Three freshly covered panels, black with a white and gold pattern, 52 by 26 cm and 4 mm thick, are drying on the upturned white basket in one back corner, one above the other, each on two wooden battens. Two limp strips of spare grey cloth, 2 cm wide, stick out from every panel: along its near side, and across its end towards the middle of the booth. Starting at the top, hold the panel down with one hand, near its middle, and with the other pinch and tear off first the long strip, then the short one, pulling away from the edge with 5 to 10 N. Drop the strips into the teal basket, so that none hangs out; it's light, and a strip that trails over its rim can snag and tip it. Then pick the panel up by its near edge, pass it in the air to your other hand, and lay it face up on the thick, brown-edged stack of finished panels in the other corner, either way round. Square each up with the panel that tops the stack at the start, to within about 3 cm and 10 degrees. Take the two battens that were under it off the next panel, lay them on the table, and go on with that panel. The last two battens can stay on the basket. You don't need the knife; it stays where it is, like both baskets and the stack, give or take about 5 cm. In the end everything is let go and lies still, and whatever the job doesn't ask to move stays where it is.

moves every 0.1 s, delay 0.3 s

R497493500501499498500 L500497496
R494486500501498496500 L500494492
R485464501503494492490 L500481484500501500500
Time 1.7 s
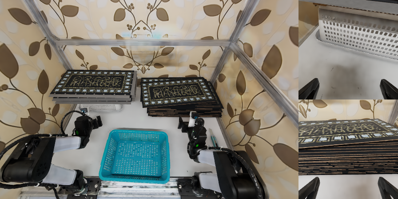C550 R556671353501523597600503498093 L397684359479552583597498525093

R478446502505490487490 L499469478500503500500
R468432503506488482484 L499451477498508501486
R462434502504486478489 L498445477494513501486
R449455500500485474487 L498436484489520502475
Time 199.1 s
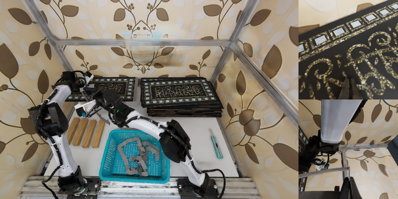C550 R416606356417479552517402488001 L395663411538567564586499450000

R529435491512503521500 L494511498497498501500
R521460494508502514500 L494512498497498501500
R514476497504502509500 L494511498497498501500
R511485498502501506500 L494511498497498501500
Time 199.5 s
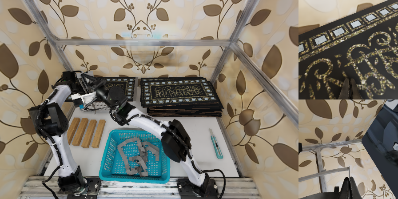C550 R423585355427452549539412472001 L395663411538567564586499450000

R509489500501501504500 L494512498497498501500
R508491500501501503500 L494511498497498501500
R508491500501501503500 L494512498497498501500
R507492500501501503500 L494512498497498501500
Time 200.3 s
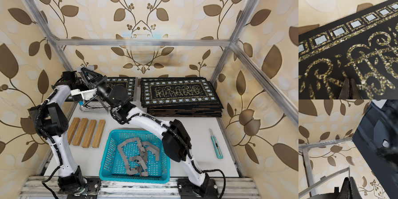C550 R427578354432444547546417467001 L395663411538567564586499450000

R502497498 L494511498497498501500
R501497498 L494512498497498501500
R501498498 L494511498497498501500
R501498498 L494511498497498501500
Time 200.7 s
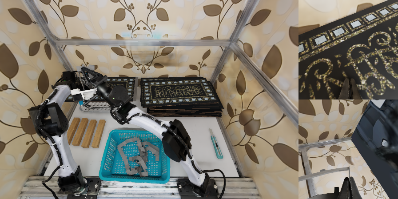C550 R427577354433443547546418467001 L395663411538567564586499450000

R501498499 L494512498497498501500
R501498499 L494511498497498501500
R501498499 L494512498497498501500
R501498499 L494512498497498501500
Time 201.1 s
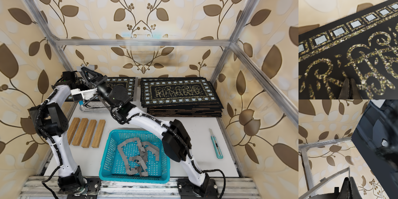C550 R427577354433443547546418467001 L395663411538567564586499450000

R501498499 L494512498497498501500
L494512498497498501500
L494511498497498501500
R499503500 L494512498497498501500
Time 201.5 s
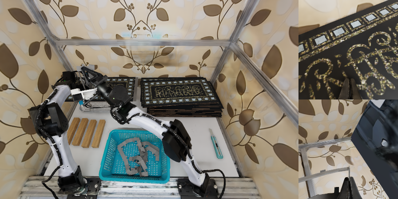C550 R427577354433443547547418467001 L395663411538567564586499450000

R498503501 L494512498497498501500
R499502500 L494512498497498501500
L494511498497498501500
L494511498497498501500
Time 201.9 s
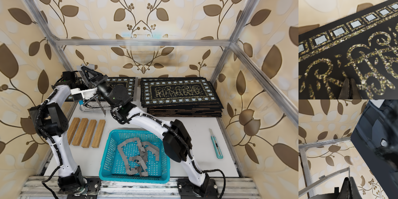C550 R428576354433443547547418467001 L395663411538567564586499450000

L494511498497498501500
L494511498497498501500
L494512498497498501500
L494512498497498501500
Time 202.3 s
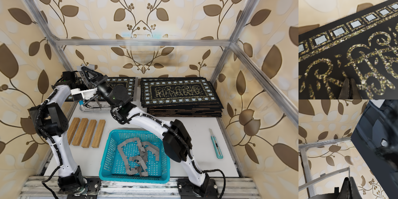C550 R428577354433443547547418467001 L395663411538567564586499450000

L494511498497498501500
L494511498497498501500
L494511498497498501500
L494511498497498501500
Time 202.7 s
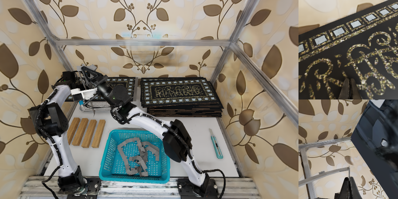C550 R428577354433443547547418467001 L395663411538567564586499450000

L494511498497498501500
L494512498497498501500
L494511498497498501500
L494511498497498501500
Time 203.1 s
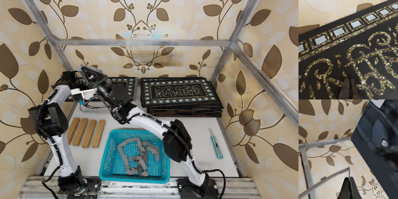C550 R428577354433443547547418467001 L395663411538567564586499450000

L494511498497498501500
L494512498497498501500
L494511498497498501500
L494511498497498501500
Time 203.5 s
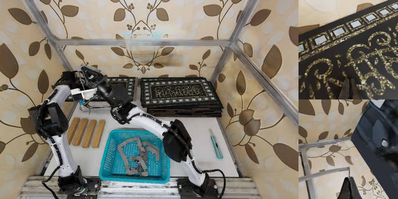C550 R428577354433443547546418467001 L395663411538567564586499450000

L494512498497498501500
L494511498497498501500
L494511498497498501500
L494511498497498501500
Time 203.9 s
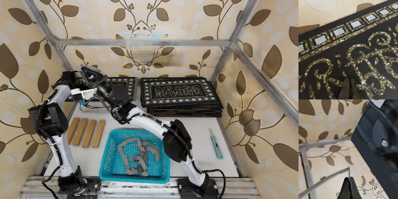C550 R428577354433443547546418467001 L395663411538567564586499450000

L494512498497498501500
L494511498497498501500
L494512498497498501500
L494511498497498501500
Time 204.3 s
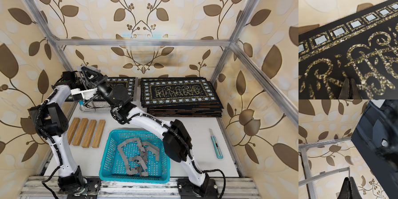C550 R428577354433443547546418467001 L395663411538567564586499450000

L494512498497498501500
L494511498497498501500
L494511498497498501500
L494512498497498501500
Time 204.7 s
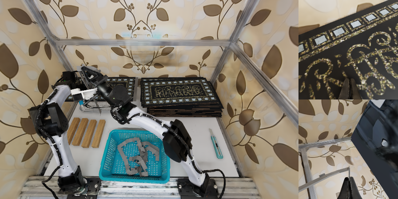C550 R428577354433443547546418467001 L395663411538567564586499450000

L494511498497498501500
L494511498497498501500
L494511498497498501500
L494512498497498501500
L494511498497498501500
L494511498497498501500
L495511498497498501500
L494511498497498501500
L494511498497498501500
L495511498497498501500
L494511498497498501500
L494511498497498501500
L494511498497498501500
L494511498497498501500
L494512498497498501500
L494511498497498501500
R502501498499500499500 L494512498497498501500
R505500495498499498500 L494512498497498501500
R512500487496499494500 L494512498497498501500
R519498480495498492500 L494511498497498501500
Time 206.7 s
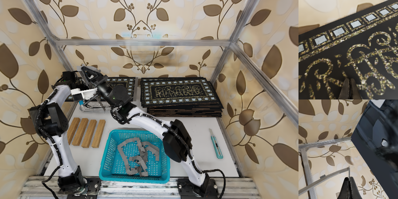C550 R428577354433443547546418467001 L395663411538567564586499450000

R526496473493497489500 L494511498497498501500
R529495469493497487500 L494512498497498501500
R528500467491496485500 L494512498497498501500
R525507467490496483500 L494511498497498501500
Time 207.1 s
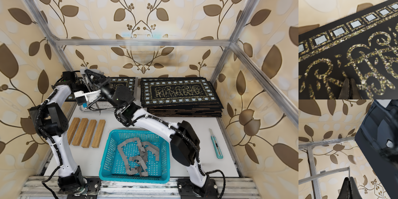C550 R433578350429450550540413471001 L395663411538567564586499450000

R520515468488496480500 L494511498497497501500
R517521468487495479500 L494511498497498501500
R517524469487495478500 L494512498497498501500
R518526469487496477500 L494511498497498501500
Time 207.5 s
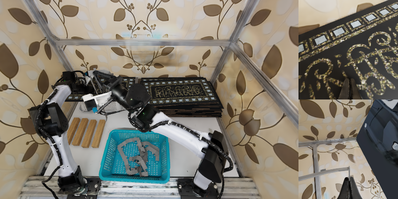C550 R446572339423461551532408478001 L395663411538567564586499450000

R518527469487496477500 L494511498497498501500
R519528468487496476500 L494512498497498501500
R520526468486496476500 L494512498497498501500
R522521468487496477500 L494511498497498501500
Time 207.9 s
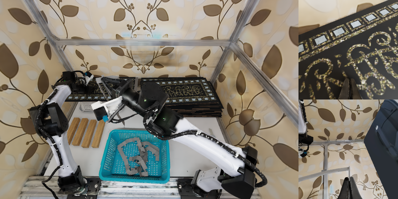C550 R457571328417479552517402488001 L395663411538567564586499450000

R525515466488496478500 L494511498497498501500
R527515466488496479500 L494511498497498501500
R527521467487496478500 L494512498497498501500
R526528470487497477500 L494511498497498501500
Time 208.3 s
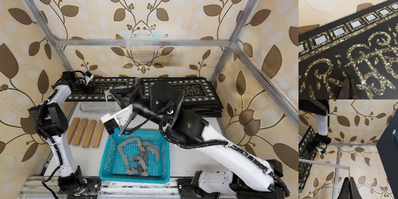C550 R465574317413501549498400500001 L395663411538567564586499450000

R519547477487498476500 L494511498497498501500
R513562482487499476500 L494512498497498501500
R506583490487500476500 L495511498497498501500
R500596496487500476500 L494512498497498501500
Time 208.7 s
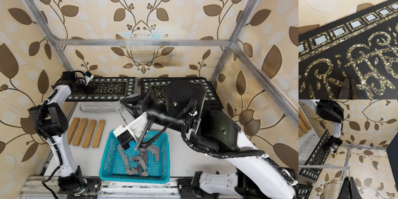C550 R475575307413520545482402508001 L395663411538567564586499450000

R496601500487500477500 L494512498497498501500
R494597501488500479500 L494511498497498501500
R494591501490500482500 L494511498497498501500
R495586501491501484500 L494511498497498501500
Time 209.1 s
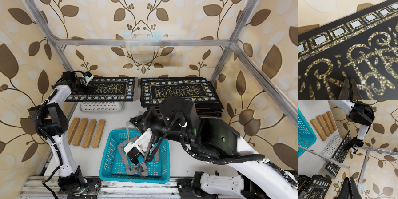C550 R479599303420545540459411520001 L395663411538567564586499450000

R494583502492501485500 L494511498497498501500
R493583502492501485500 L494511498497498501500
R491578503492500486514 L494512498497498501500
R490576502492500487507 L494511498497498501500
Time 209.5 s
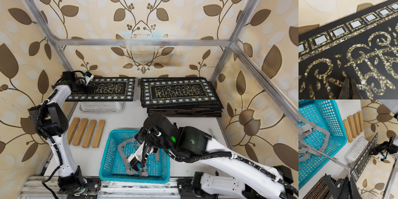C550 R481631302434568533439426530001 L395663411538567564586499450000

R491555502494500491513 L494511498497498501500
R492539502496500494507 L494512498497497501500
R492521502498500497518 L495512498497498501500
R493513501498500498512 L494512498497498501500
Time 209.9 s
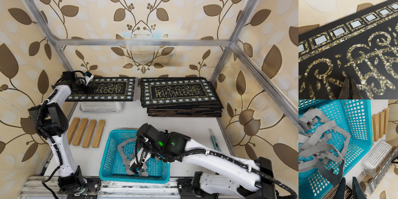C550 R481655302447580527428440536010 L395663411538567564586499450000

R496511500498500498507 L494511498497498501500
R497512499498500497500 L494511498497498501500
R498512499497500497500 L494511498497498501500
R498513499497500497500 L495512498497498501500
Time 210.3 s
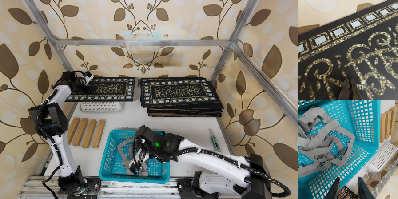C550 R479660303448581527428441536027 L395663411538567564586499450000

R499511499498500497500 L494512498497498501500
R499507498 L494511498497498501500
R499502498 L494511498497497501500
L494512498497498501500
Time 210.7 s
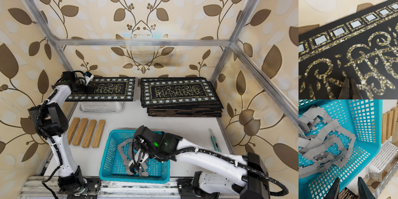C550 R479662303449582526427443537027 L395663411538567564586499450000

L494512498497498501500
L494511498497498501500
L494511498497498501500
L494512498497498501500
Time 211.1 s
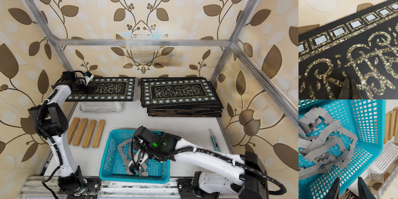C550 R479663303450583525426444537027 L395663411538567564586499450000

L494512498497498501500
L494512498497498501500
L494511498497498501500
L494511498497497501500
L494511498497498501500
L494512498497498501500
L494511498497498501500
L494511498497498501500
L494511498497498501500
L494511498497498501500
R499497506501502501500 L494511498497498501500
R498494512502503501500 L494512498497498501500
R494485529504508503500 L494512498497498501500
R489475544507512505500 L494511498497498501500
R485469562512518509500 L494512498497498501500
R484469571515523511500 L494511498497497501500
R483478575518528513500 L494512498497498501500
R482483577521533515500 L494512498497498501500
